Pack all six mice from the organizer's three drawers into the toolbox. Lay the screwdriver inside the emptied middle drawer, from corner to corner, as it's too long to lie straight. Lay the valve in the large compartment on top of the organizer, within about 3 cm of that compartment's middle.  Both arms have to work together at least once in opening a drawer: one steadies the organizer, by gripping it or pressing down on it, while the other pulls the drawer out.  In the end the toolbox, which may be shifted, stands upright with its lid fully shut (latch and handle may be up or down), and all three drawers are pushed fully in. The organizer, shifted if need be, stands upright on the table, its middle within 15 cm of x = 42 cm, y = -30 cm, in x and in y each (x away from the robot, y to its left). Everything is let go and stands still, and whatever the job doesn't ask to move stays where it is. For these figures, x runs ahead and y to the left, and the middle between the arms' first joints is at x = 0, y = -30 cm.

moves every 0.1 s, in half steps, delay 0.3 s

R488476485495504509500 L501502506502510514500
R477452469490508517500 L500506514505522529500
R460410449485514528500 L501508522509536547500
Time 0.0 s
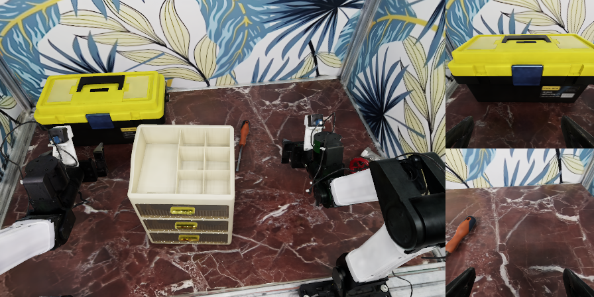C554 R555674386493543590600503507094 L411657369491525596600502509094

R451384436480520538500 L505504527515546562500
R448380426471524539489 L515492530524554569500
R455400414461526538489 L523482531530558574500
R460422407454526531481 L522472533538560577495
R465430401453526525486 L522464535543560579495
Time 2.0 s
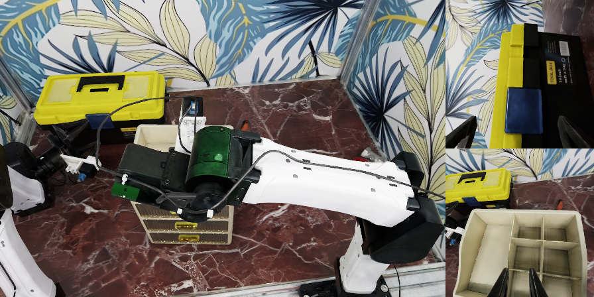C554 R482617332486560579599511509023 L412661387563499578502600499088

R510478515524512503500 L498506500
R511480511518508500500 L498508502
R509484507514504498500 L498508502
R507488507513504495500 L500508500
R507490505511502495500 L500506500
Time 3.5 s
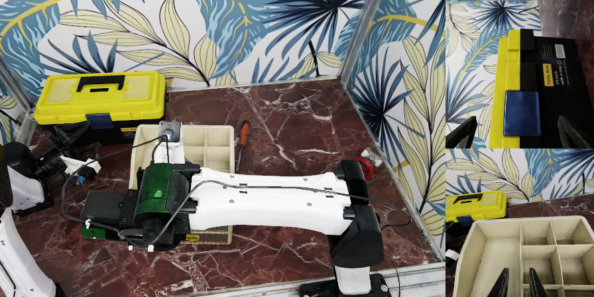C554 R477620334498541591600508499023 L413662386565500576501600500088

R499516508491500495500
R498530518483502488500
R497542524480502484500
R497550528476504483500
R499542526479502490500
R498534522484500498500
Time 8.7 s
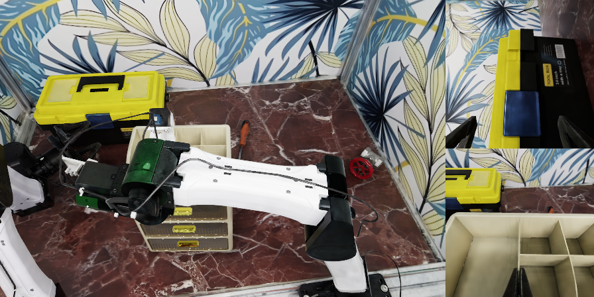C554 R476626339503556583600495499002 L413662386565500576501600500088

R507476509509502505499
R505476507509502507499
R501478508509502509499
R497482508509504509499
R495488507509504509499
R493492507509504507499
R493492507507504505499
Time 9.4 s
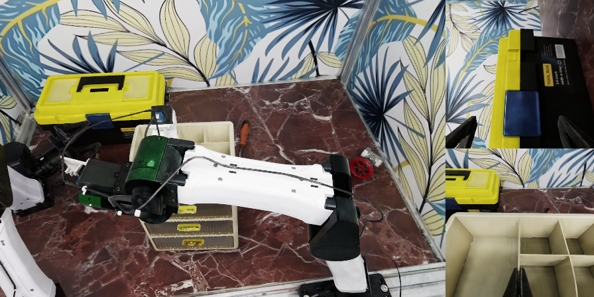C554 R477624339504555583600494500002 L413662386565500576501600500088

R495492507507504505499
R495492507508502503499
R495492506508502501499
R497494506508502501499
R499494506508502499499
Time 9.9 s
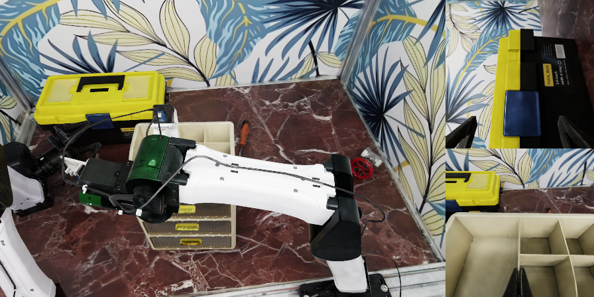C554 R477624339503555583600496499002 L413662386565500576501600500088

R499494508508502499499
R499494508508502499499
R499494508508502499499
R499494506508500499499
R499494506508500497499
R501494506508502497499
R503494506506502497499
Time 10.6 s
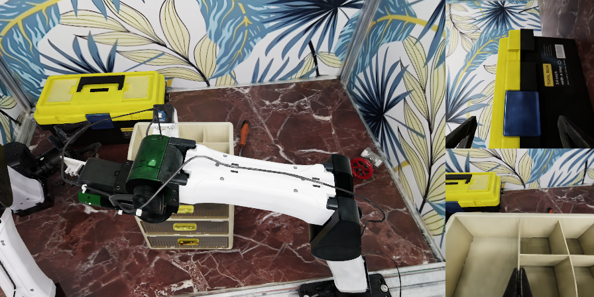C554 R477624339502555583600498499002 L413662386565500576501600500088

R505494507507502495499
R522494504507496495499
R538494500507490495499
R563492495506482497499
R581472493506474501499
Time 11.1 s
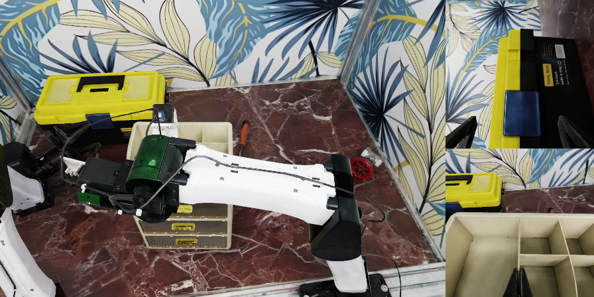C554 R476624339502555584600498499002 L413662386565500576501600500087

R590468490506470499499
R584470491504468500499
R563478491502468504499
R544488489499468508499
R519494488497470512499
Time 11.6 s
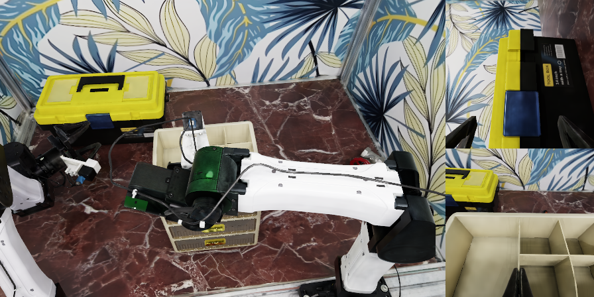C554 R494624338494552585599493511002 L413662386565500576501600500087

R505498489494472513499
R483498492494480515499
R468498494494484515499
R458510495496488516499
R458524497496490518499
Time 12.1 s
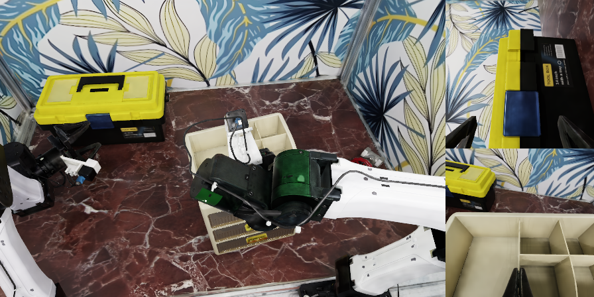C554 R508622336486552584597490523002 L413662386565500576501600500087

R460534497496490518499
R462530496496490518499
R462524496494490517499
R462526496494490513499
R462530496493490511499
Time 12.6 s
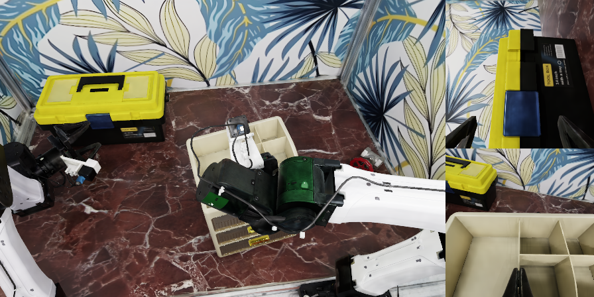C554 R508626336484552584596490524002 L413662386565500576501600500087

R462532494493490509499
R464536494491490507499
R465540492491490507499
R467542492491490505499
R467540492490488503499
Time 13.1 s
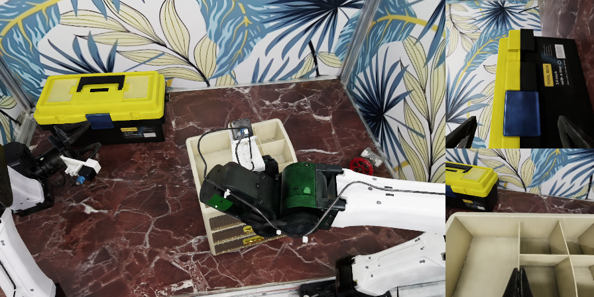C554 R507627337482550585597494524002 L413662386565500576501600500087

R465538492490488503499
R465538492490488501499
R465538492490488501499
R465538492490488501499
R465538490490488501499
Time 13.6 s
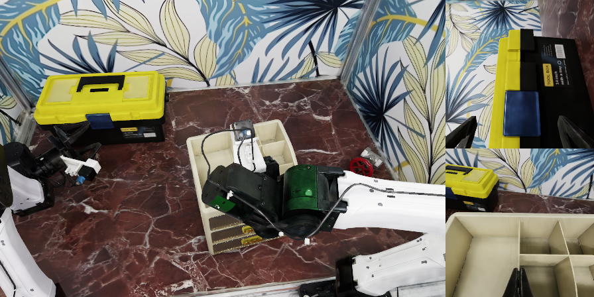C554 R508627337482549585597495523002 L413662386565500576501600500087

R469536490488490501499
R473536487486490498499
R477534487486490496499
R485532486487490494499
R490532485487490494499
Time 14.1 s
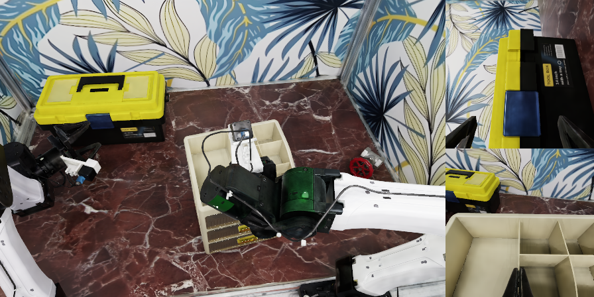C554 R506628338481546586597498523002 L413662386565500576501600500087

R489530487487490494499
R489530487487490494499
R491530487487490494499
R491528487487490494499
R491528487487490494499
R491528487487490494499
R491528487487490494499
R491528487487490494499
R491528487487490494499
R491528487487490494499
R491528487487490494499
R491528487487490494499
R491528487487490494499 L500502516500504500500
R491528487487490492499 L502504532500506500500
R491528487487490492499 L502506549500508500494
R491528487487490494499 L506506553500510500494
R493526487487490494499 L513508548498510500500
R493526487487490494499 L513508542496506500500
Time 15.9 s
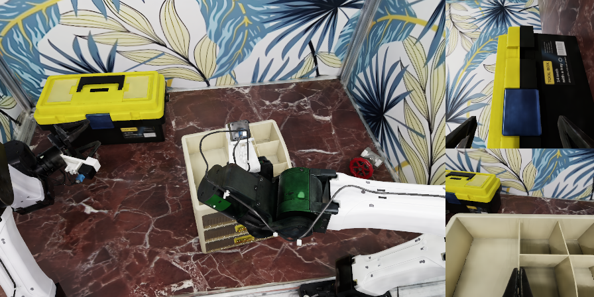C554 R505628338480546587597499523002 L412662389566499575500600501086

R491528487487490492499 L514506536494504497500
R491528487487490492499 L512506536
R491528487487490494499 L507506527
R493526487489490495499 L502506518
R493526487487490494499 L499504512496500500460
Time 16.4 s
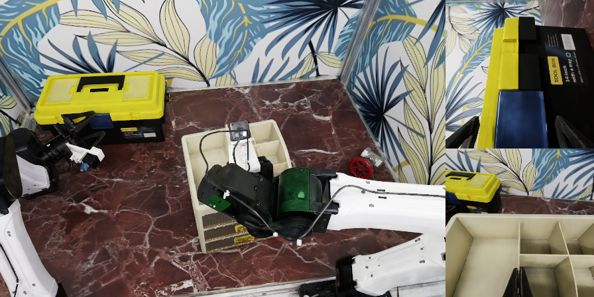C554 R505628338480546587597499523002 L414663397569499572500600502082

R491528487487490492499 L499504510498500500460
R493528487489492493499 L499504508498500500460
R493526487489492495499 L499504506498498500460
R495524487489492495499 L499500506498498500460
R495524487489492495499 L500502504498498500460
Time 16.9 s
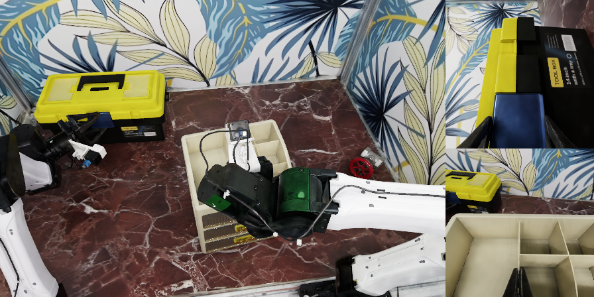C554 R505628338480546587597499523002 L415663399570499572500600501055

R495524487489492495499
R495524487489492495499
R495524487489492495499
R495524487489492495499
R495524487489492495499
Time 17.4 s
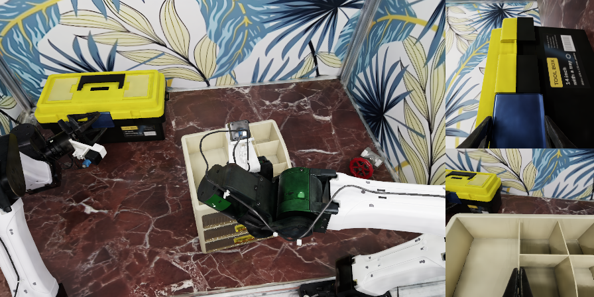C554 R505628338480546587597499523002 L415663400570500572500600500055

R495524487489492495499
R495524487489492495499
R495524487489492495499
R495524487489492495499
R495524487489492495499
R495524487489492495499
R495524487489492495499
R495524487489492495499
R495524487489492495499 L498498496484500498490
R495524487489492495499 L499498492470498499490
R495524487489492495499 L499496488454500497490
R495524487489492495499 L498496484446500496490
R495524487489492495499 L498496480440500495490
R495524487489492495499 L499494478438500495490
R495524487489492495499 L499494476438502495490
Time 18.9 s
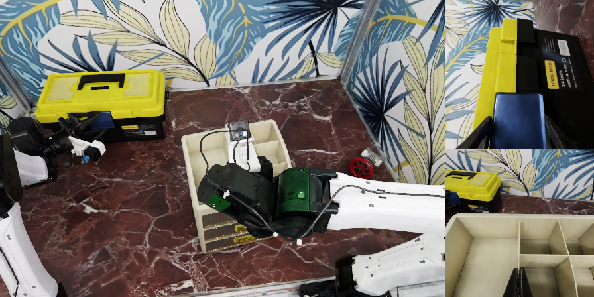C554 R505628338480546587597499523002 L415663399569509572501599486055

R495524487489492495499 L499492474438502495490
R495524487489492495499 L501492470436502495490
R495524487489492495499 L504494464434500494490
R495524487489492495499 L504496462440502493490
R495524487489492495499 L504500462449502492490
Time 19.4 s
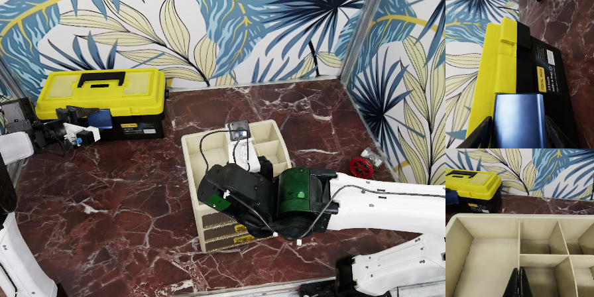C554 R505628338480546587597499523002 L415662399569533565503588453055

R495524487489492495499 L506504468465504490490
R495524487489492495499 L507504475479504490490
R495524487489492495499 L508502481489504491514
R495524487489492495499 L508502483493504489510
R495522487489492495499 L508502483493504489509
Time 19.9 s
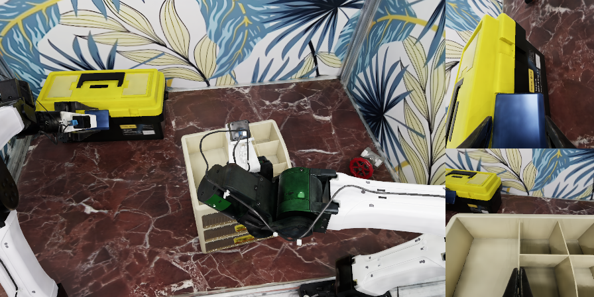C554 R505628338480546587597499523002 L414661396567551554503571429055

R495524487489492495499 L507494493499504490500
R495524487489492495499 L509494493501506490500
R495522487489492495499 L511494493501506490500
R495524487489492495499 L512490483501506490515
R495524487489492495499 L511484475499504490515
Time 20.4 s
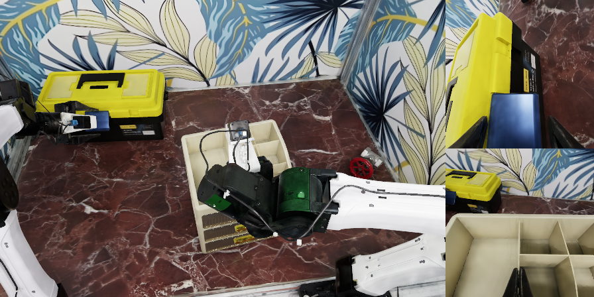C554 R505628338480546587597499523002 L414662395567554552503567426065

R495524487489492495499 L508484481501502494508
R495524487489492495499 L503478494508502499500
R495524487489492495499 L498474504512500501500
R495524487489492495499 L495472506514500504500
R495524487489492495499 L495472507514500504500
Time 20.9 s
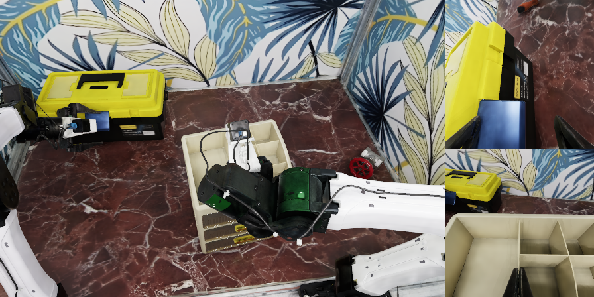C554 R505628338480546587597499523002 L416664391571552547505563423079

R495524487489492495499 L495470507514500504500
R495524487489492495499 L495470507514500504500
R495524487489492495499 L495474507512500503500
R495524487489492495499 L497480506510500501500
R495524487489492495499 L497490506
R495524487489492495499
R495524487489492495499
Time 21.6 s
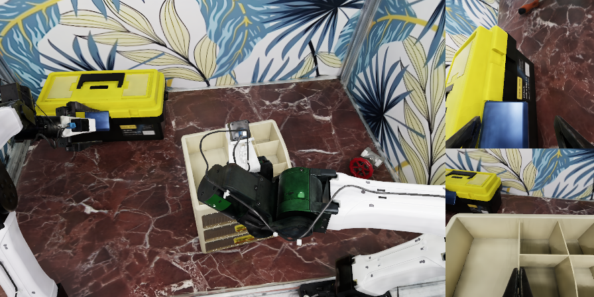C554 R505628338480546587597499523002 L416662391571551548504565424079

R495524487489492495499
R495524487489492495499
R495524487489492495499 L497504506514500502500
R495524487489492495499 L496506514530500501500
R495524487489492495499 L494506521546500503500
R495524487489492495499 L490494533560500503500
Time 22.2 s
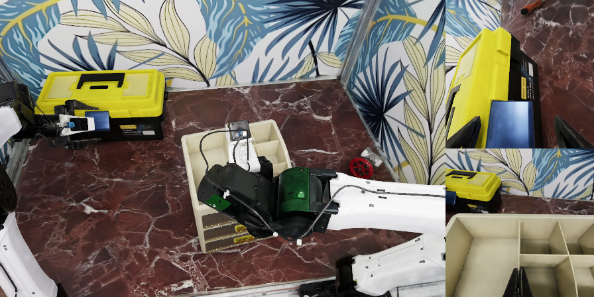C554 R505628338480546587597499523002 L416661392571550550504568426079

R495524487489492495499 L487482543568500504507
R495524487489492495499 L487474547574500506507
R495524487489492495499 L487468547574502506506
R495524487489492495499 L489470543574502506500
R495524487489492495499 L490472533566500504507
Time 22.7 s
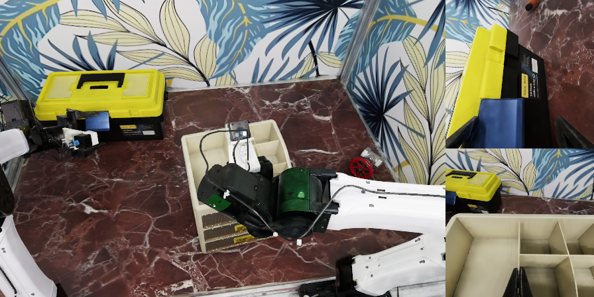C554 R505628338480546586597499523002 L415665393571536560504583445084

R495524487489492495499 L492476521556498502506
R495522487489492495499 L492470513538498502495
R495524487489492495499 L493464509526498501492
R495524487489492495499 L493474505514496500467
R495524487489492495499 L494486499504496498471
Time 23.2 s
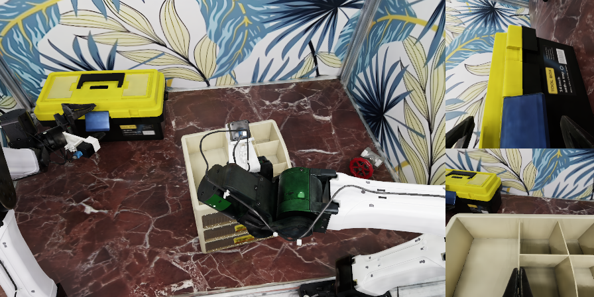C554 R505628338480546586597499523002 L415660398571513569501598481091

R495524487489492495499 L494492499502494500460
R495524487489492495499 L494486501502494500466
R495524487489492495499 L494486503504494500460
R495524487489492495499 L493484505504494500471
R495524487489492495499 L493488507504494500486
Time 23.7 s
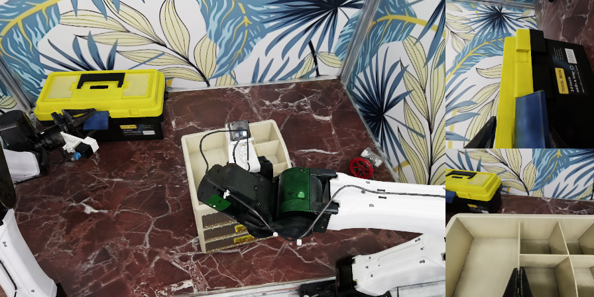C554 R505628338480546586597499523002 L415657397572508569501599488037

R495524487489492495499 L493496505496494498500
R495524487489492495499 L493500505494494497500
R495524487489492495499 L493500505494494497500
R495524487489492495499 L493500505494494497497
R495524487489492495499 L493500505494494497497
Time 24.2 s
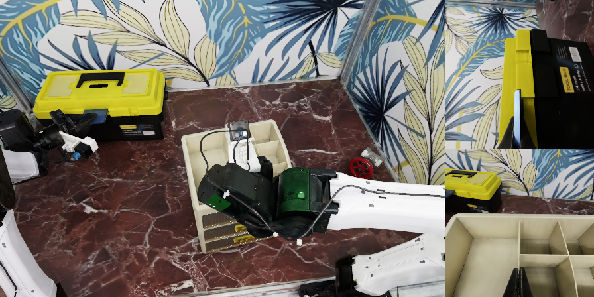C554 R505628338480546586597499523002 L415655397572506569499600492004

R495524487489492495499 L493502505494494497497
R495524487489492495499 L495502506494494497497
R495524487489492495499 L496502504496496498497
R495524487489492495499 L495504506496496498497
R495524487489492495499 L495504506
R495524487489492495499 L496504504
R495524487489492495499 L496504504
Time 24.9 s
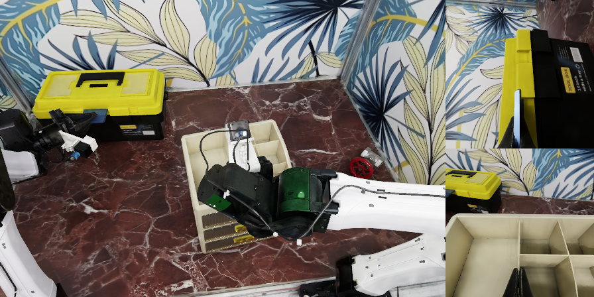C554 R505628338480546586597499523002 L415654397572506569500600491004

R495524487489492495499 L496504504
R495524487489492495499 L498504504
R495524487489492495499 L498504504
R495524487489492495499 L496504504
R495524487489492495499 L507504489498484500497
R495522487489492495499 L519504476498472500497
R495524487489492495499 L526504465498462500497
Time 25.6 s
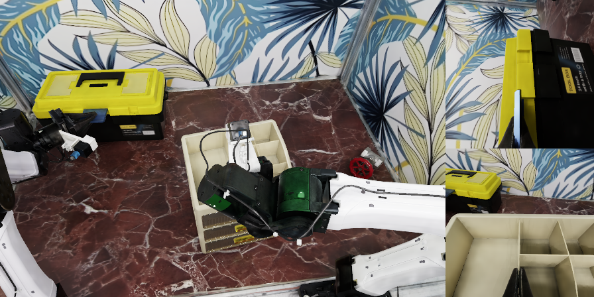C554 R505628338480546586597499523002 L415654397572506569500600491003

R495524487489492495499 L528506465500458500497
R495524487489492495499 L526506467500458500497
R495524487489492495499 L524508468500456500497
R495524487489492495499 L522508470500456500497
R495522487489492495499 L519510472500454500497
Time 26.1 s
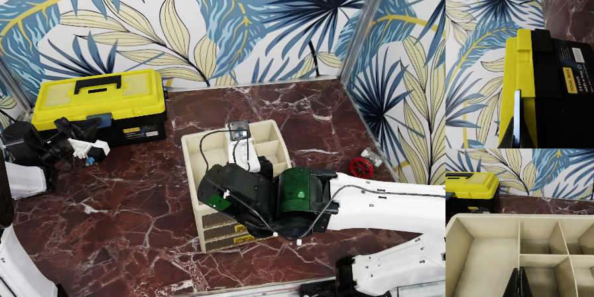C554 R505628338480546586597499523002 L419654391558506581502600490003

R495524487489492495499 L515510474500452502497
R495524487489492495499 L513510475498452502497
R495524487489492495499 L509510477498450502497
R495524487489492495499 L504512478498450502497
R495524487489492495499 L501512478498448502497
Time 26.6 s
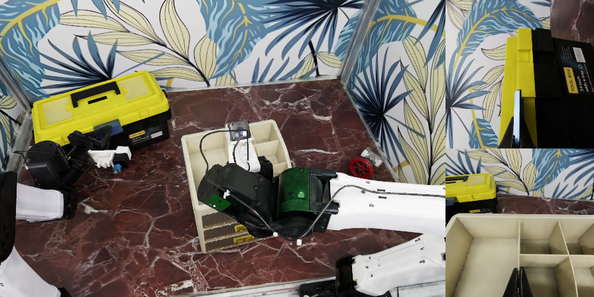C554 R505628338480546586597499523002 L427653384536506593505600491003

R495524487489492495499 L497512477498448502497
R495524487489492495499 L493512477498446502497
R495524487489492495499 L489512477498444502497
R495524487489492495499 L484512478498442504497
R495524487489492495499 L482512478498442504497
